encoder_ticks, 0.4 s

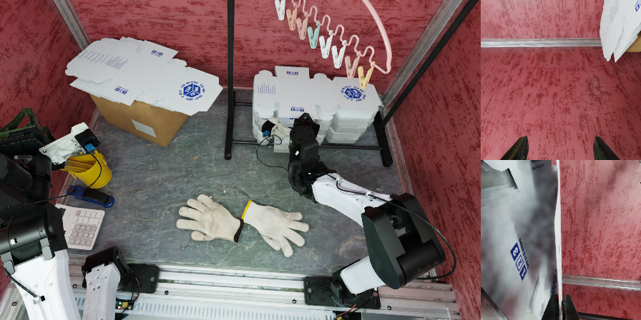R joints 28 90 46 34 37 -82, 439 -188 217, 97 -18 -14, 14 -2 99, 2. L joints 28 33 53 -21 6 90, 231 402 405, 93 36 -2, -2 0 -100, 54. Camera -88 -23 853, 50 2 -86, 6 -100 1
2363,3075,2567,2432,2473,1116,2,2370,2428,2656,1808,2121,3072,54

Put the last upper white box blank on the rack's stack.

2363,3075,2567,2435,2473,1116,0,2373,2425,2656,1822,2119,3073,54
